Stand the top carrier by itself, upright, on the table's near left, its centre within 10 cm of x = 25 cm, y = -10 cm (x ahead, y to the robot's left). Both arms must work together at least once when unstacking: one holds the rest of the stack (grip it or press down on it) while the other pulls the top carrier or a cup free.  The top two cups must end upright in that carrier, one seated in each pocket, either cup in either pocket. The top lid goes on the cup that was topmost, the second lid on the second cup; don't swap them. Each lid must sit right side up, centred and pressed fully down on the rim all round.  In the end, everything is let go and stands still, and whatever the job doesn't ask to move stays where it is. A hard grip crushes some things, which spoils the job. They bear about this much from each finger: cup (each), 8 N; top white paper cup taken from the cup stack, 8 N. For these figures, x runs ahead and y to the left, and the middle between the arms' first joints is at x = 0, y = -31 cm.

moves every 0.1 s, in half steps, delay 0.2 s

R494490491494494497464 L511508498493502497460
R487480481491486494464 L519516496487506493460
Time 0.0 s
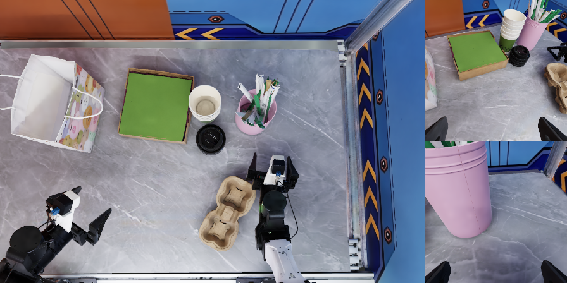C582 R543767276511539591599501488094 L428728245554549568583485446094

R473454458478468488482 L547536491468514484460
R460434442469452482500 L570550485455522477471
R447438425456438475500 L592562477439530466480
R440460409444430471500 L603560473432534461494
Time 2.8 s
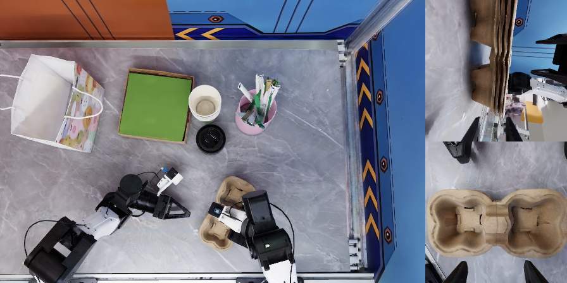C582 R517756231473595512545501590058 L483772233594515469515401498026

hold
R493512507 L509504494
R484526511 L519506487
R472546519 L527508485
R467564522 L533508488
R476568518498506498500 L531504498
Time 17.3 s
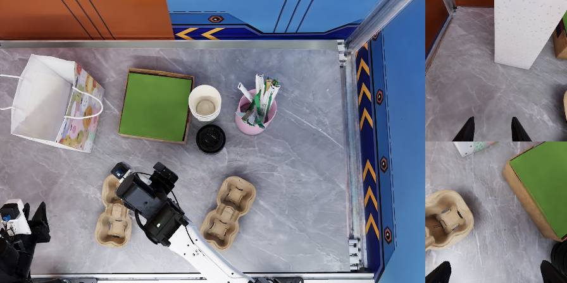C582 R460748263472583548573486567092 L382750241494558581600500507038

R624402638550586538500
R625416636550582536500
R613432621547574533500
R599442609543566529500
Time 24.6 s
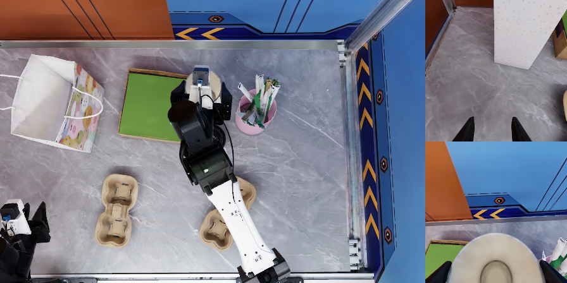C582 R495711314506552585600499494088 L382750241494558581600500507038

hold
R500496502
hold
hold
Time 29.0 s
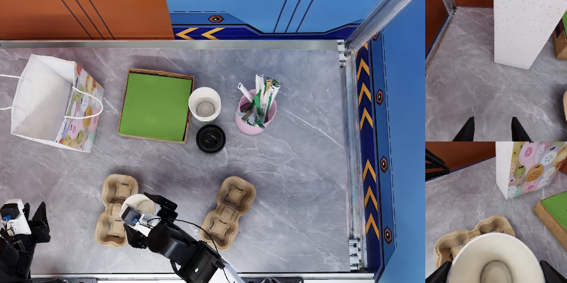C582 R449739240429554545553500585088 L382750241494558581600500507038

R409500560503504505500
R439518543503504505500
R461532533502506502500
R479546523502506502500
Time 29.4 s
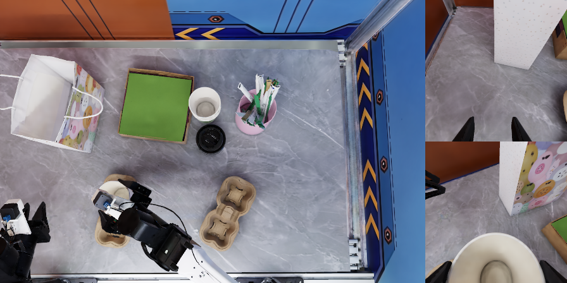C582 R433740248428553544552500585088 L382750241494558581600500507038

R486556518
R493570513
R498580512
R498568510498506498500
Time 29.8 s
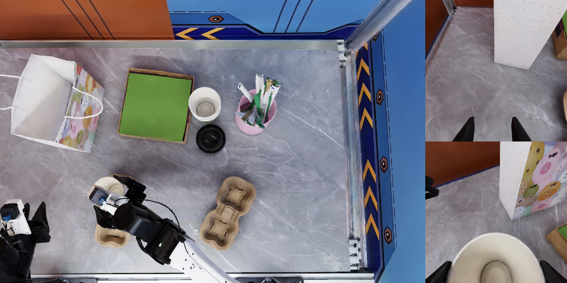C582 R430745250427551545552501585088 L382750241494558581600500507038

R498554510
R498540510498504498500
R498540510
R500536510499504496500
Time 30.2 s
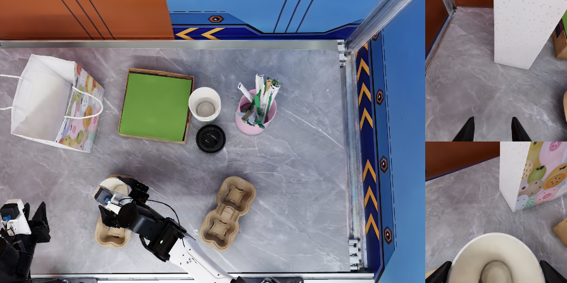C582 R430754250427552545552501585088 L382750241494558581600500507038

R500534508497504495500
R502530509497504495500
R502528509497504495500
R503528507497504495500
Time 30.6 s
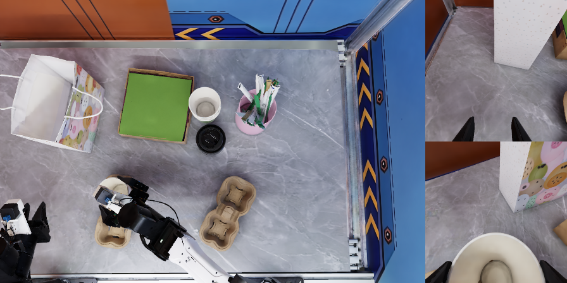C582 R429755250427551545552501585088 L382750241494558581600500507038

R503528507497504495500
R503526507497504495500
R503516507
R505510505
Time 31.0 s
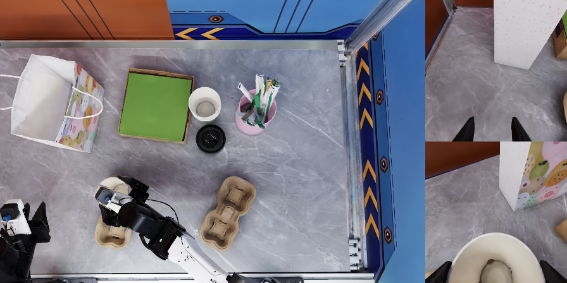C582 R429757251427552545553501585088 L382750241494558581600500507038

R506510503
R504510501
R504510501
R504510501
R504510501
R504510501
R504510501
R504510501
R504510501
R502510500
R502504500500500498505
R500496500500500500505
R500478500
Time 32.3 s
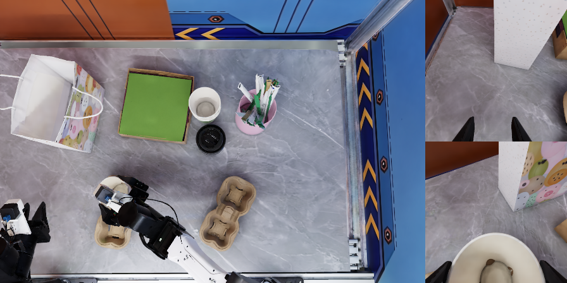C582 R429757251427552545554501584089 L382750241494558581600500507038

R492436500502498509500
R485392503506496513500
R479354504509496518500
R484336507510498520500
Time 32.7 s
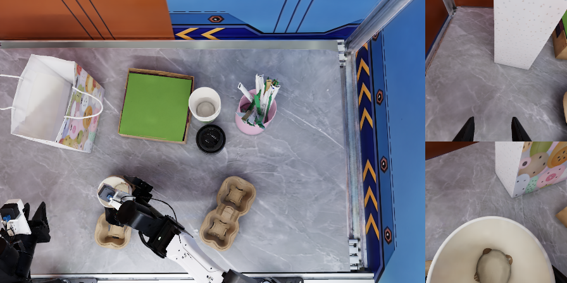C582 R431763251433560544555500584092 L382750241494558581600500507038

R494332509510502520500
R533358529511516518500
R567388545509530516500
R609414572510550514500
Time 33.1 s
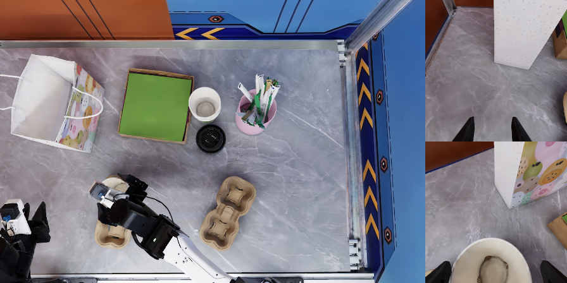C582 R430749253433558546557499582092 L382750241494558581600500507038

R635426591510564514500
R649436596510572514500
R652436598512574514500
R653434596513574515500
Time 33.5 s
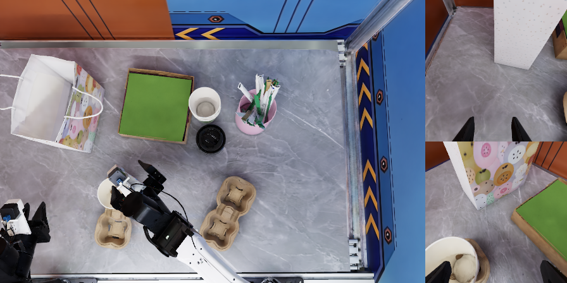C582 R446746264447559562575497566092 L382750241494558581600500507038

R653434596513574515500
R646438597514572513500
R642438600516568513500
R616436597518558514500
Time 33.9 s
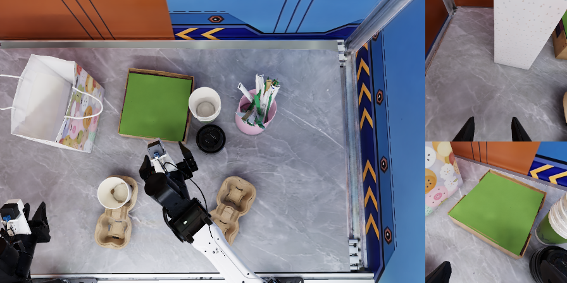C582 R474746281481559579596494528092 L382750241494558581600500507038

R595446591518550514500
R563454565514536513500
R542454547514524513500
R519448528514514513500
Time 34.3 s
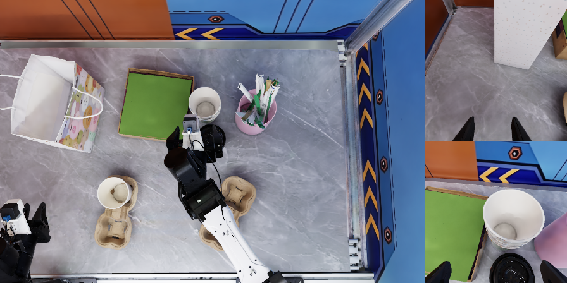C582 R490744294502557582600494501092 L382750241494558581600500507038

R504444519516506513500
R497444516516504513500
R495446515516502511500
R495446515516502511500
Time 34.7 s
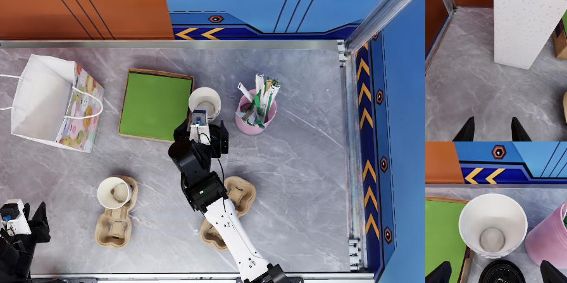C582 R495745297509557582600494494092 L382750241494558581600500507038

R493446515516500511500
R493450513514500511500
R496458509512500510500
R497466506509500508500
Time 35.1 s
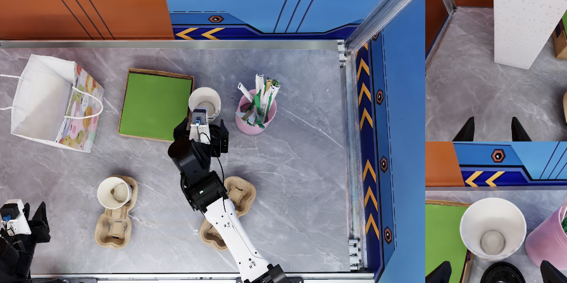C582 R494743298509555583600495493092 L382750241494558581600500507038

R500474502507500505500
R498478500505498505500
R498482498
R498492498
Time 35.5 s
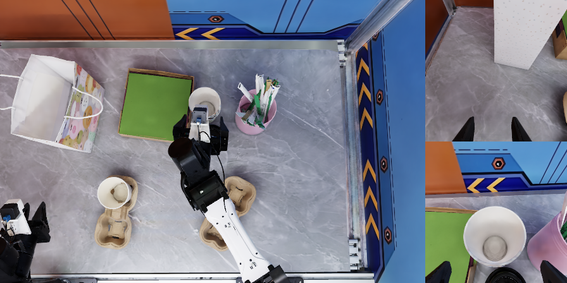C582 R494740299508553585600498492092 L382750241494558581600500507038

hold
R498510498
R498510498
R500510498
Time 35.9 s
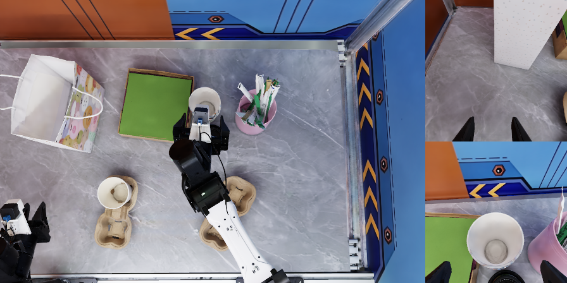C582 R494737299507551586600500492092 L382750241494558581600500507038

R500510498
R500510498
R500508498
R502508498
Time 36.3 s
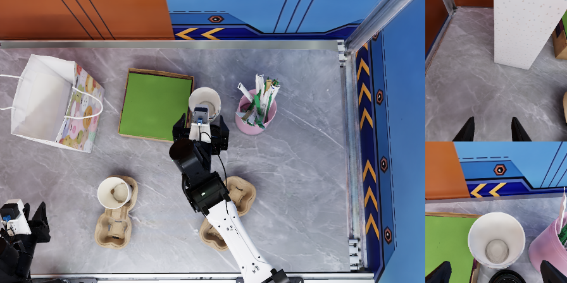C582 R494737299506551586600500493092 L382750241494558581600500507038

R502508498
R500508498
R500508498
R500508498
R501522506
R499536516
R499552526
R497566538
R497560538
R498542534
R498518534
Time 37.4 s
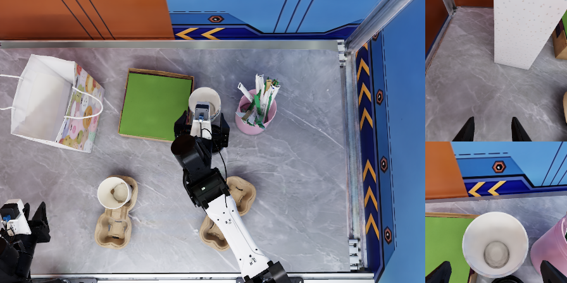C582 R494744303507552585600500492092 L382750241494558581600500507038

R495504536
R494496542
R494494544
R494492542
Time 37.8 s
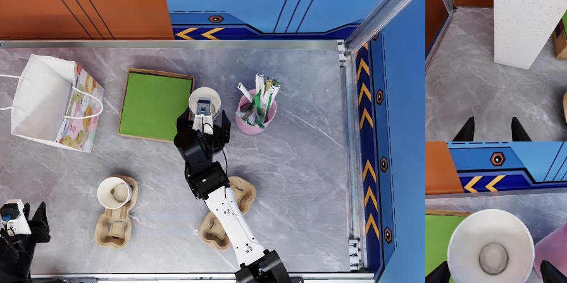C582 R496748306507553584600499492092 L382750241494558581600500507038

R494496540
R492498531
R492500521
R493502513
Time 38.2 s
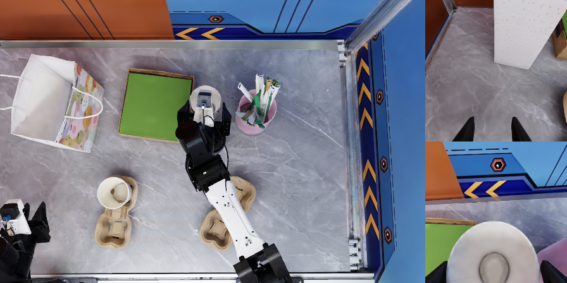C582 R496746311507552585600500492092 L382750241494558581600500507038

R493502513
R493502513
R493502513
R496502509
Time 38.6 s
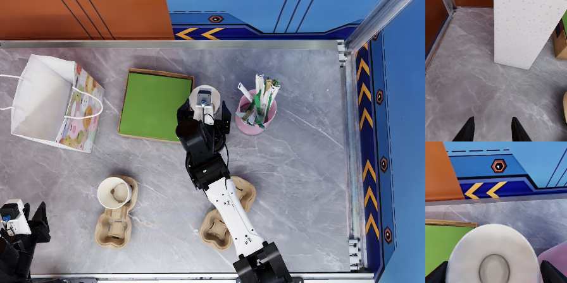C582 R495746312506552585600500492092 L382750241494558581600500507038

R497502506
hold
R499496504
R500498502
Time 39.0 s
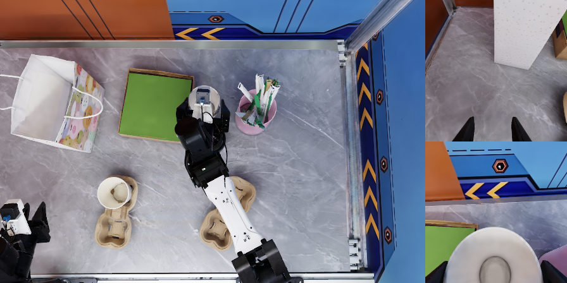C582 R495747313506552585600499493092 L382750241494558581600500507038

R500498500500500500495
R500498500500500500495
R500498500500500500495
hold
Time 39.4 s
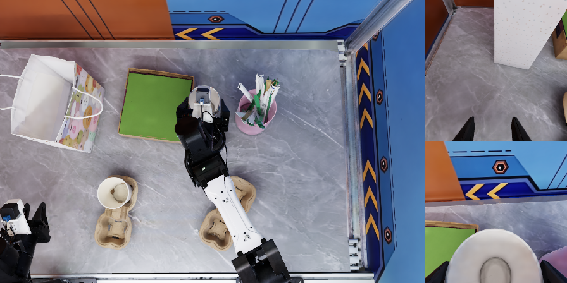C582 R495747313506552585600500493088 L382750241494558581600500507038

hold
hold
R500490502
R499480504
R499470506
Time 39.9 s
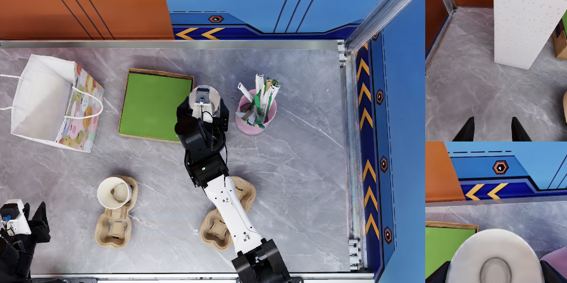C582 R495746313506552585600500493088 L382750241494558581600500507038

R499468504
R500460500
R503452496
R503438493494500497500
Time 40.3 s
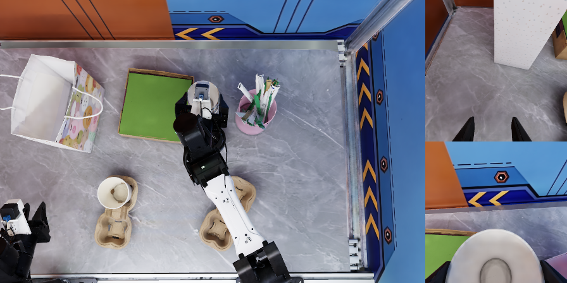C582 R494740315506550586600501493088 L382750241494558581600500507038

R504428491494500497500
R507420487493500497500
R507416483493500497500
R508440481491500494500
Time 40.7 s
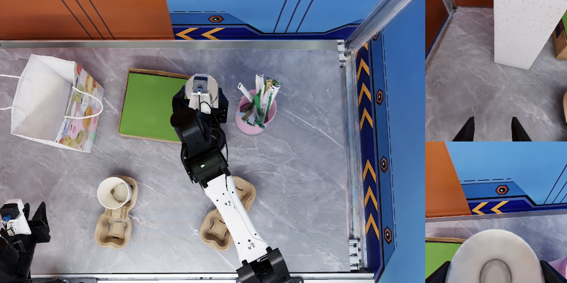C582 R493727316505549587600502493088 L382750241494558581600500507038

R509472483487500493500
R507512485485500491500
R506530489485500493500
R506532489487500493500
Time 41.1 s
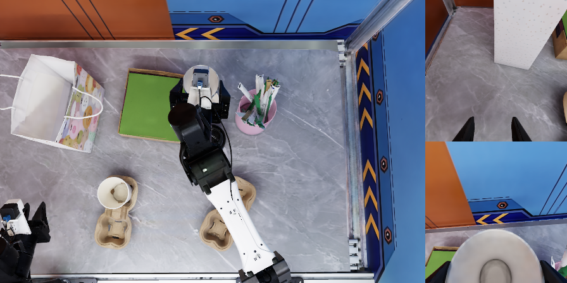C582 R494712315505547588600503493088 L382750241494558581600500507038

R503524493491500496500
R503518494493500497500
R503516494494500497500
R501512496
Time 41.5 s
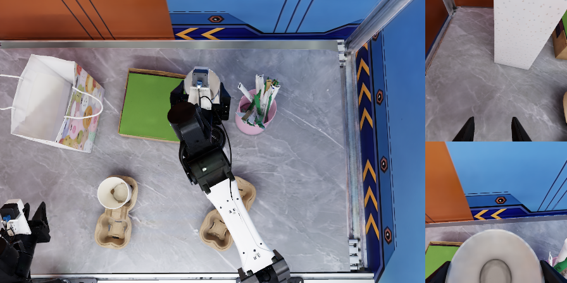C582 R494714314506550586600500493088 L382750241494558581600500507038

R500508498
R500508498
R500506498
R500504500
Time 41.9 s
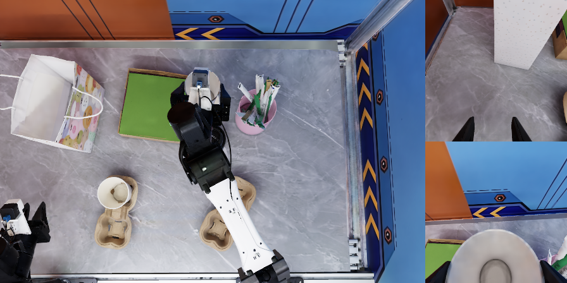C582 R494715314506552585600500493088 L382750241494558581600500507038

R500504500
R500504500
R500504500
hold
hold
hold
hold
R500504500
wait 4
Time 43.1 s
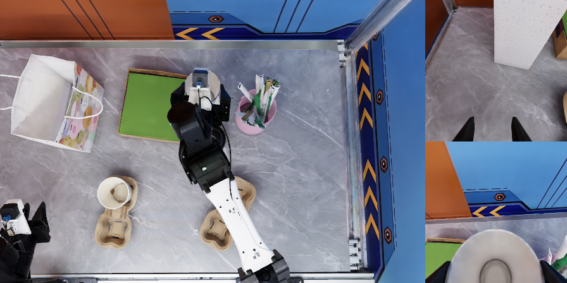C582 R494716314506552585600499493088 L382750241494558581600500507038

hold
R493498484500496500500
R488498467500490500500
R469490427502474500500
R456458390509460506500
R436428357514446513500
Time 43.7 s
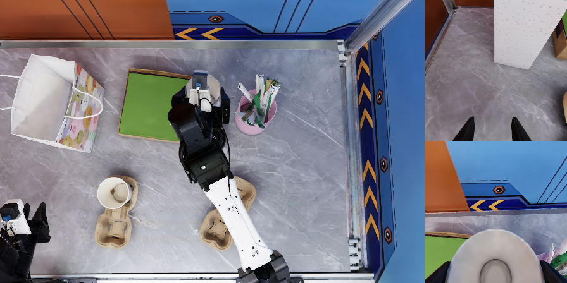C582 R495723312507556582600495494088 L382750241494558581600500507038

R417418346517436516500
R415436347517434516500
R419462350514434513500
R418488352510434510500
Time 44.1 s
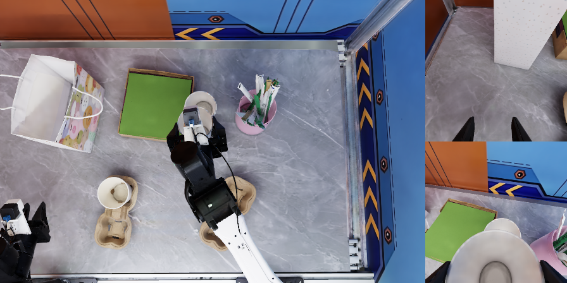C582 R488722290486557581598497519088 L382750241494558581600500507038

R419498350510434510500
R421500349510436510500
R423496347510436512500
R425494349510436514500
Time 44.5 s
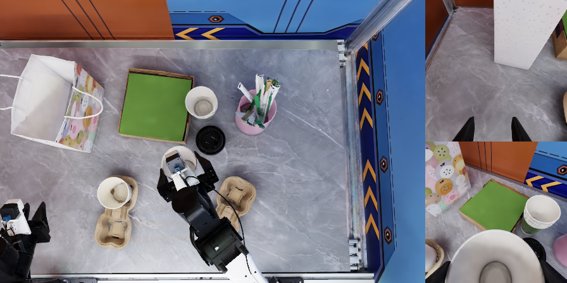C582 R478726265461558572587498549088 L382750241494558581600500507038

R425496347510436514500
R429500348508436514500
R431500350508438514500
R439496370506446513500
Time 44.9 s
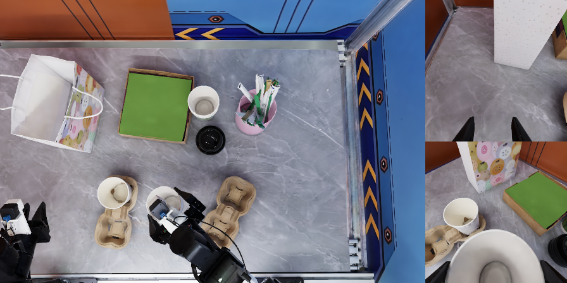C582 R468732240440557555567499574088 L382750241494558581600500507038

R446492386505454515500
R460482419505466515500
R470478441505476515500
R482468468505486515500
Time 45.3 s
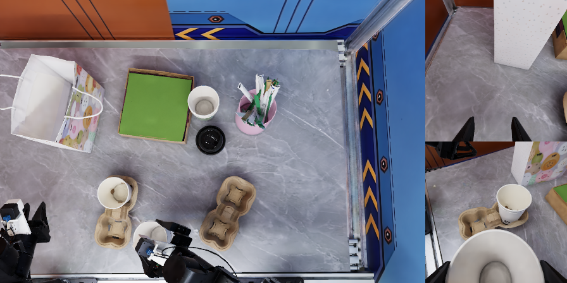C582 R459738220427558536544500590088 L382750241494558581600500507038

R488464479505490515500
R490464486504494513500
R492464488504494513500
R492466488504494513500
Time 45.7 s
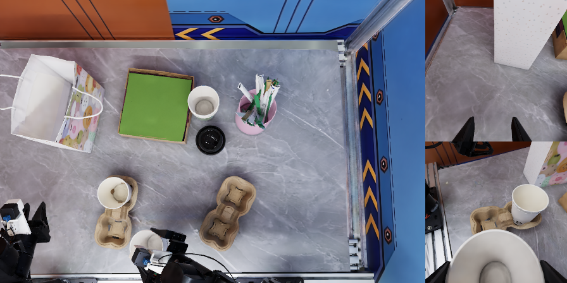C582 R457739216424556532539500592088 L382750241494558581600500507038

R492466488504494513500
R494470489504496511500
R495480493503496507500
R496492497
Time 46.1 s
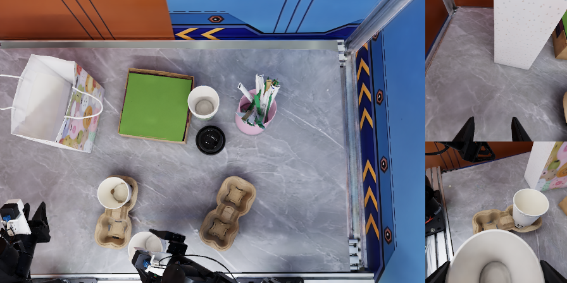C582 R457736215422554532538500593088 L382750241494558581600500507038

hold
hold
hold
R484502507
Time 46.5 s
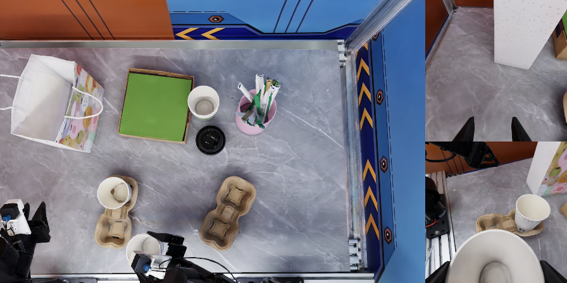C582 R456735214420551531536500593088 L382750241494558581600500507038

R467504512
R433508522
R407500529501502504500
R387492536502502509500
R383486539504504511500
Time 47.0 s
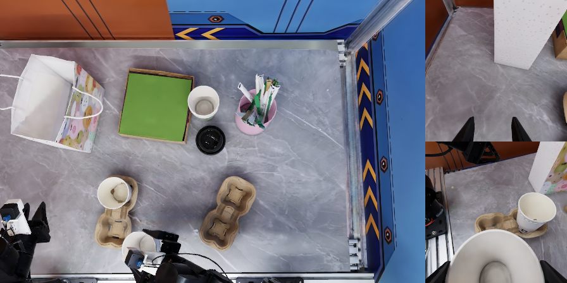C582 R449739216422555529535500594088 L382750241494558581600500507038

R393486539504506511500
R403492537504506511500
R434508528504506509500
R457522520503506507500
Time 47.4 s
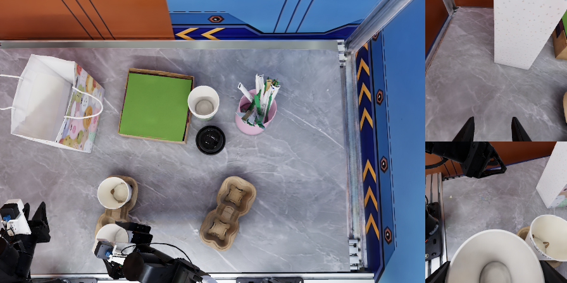C582 R433741220420553528534500594088 L382750241494558581600500507038

R479536512501506506500
R488548510501506504500
R497564506500506502500
R499574506
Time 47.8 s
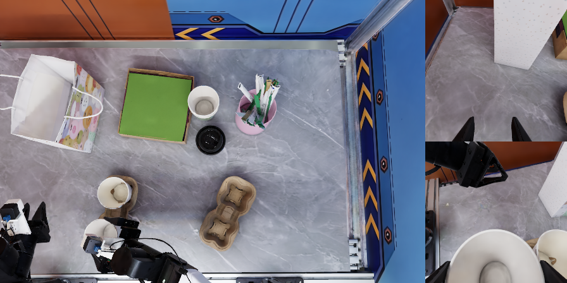C582 R427745223418550529534500594088 L382750241494558581600500507038

R499562504
R499548506
R499536504500506500500
R501534504
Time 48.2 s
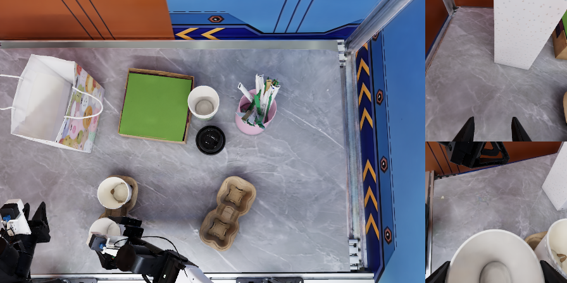C582 R427754222419551529534500594088 L382750241494558581600500507038

R504530503499506496500
R506526503497506495500
R506522503497506495500
R506522503497506495500
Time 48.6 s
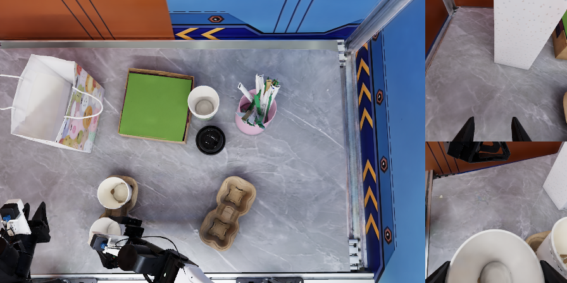C582 R426756222418550530534500594088 L382750241494558581600500507038

R506522503497504495500
R506522503497504495500
R504520503499504496500
R504516503
R504510501
R504510501
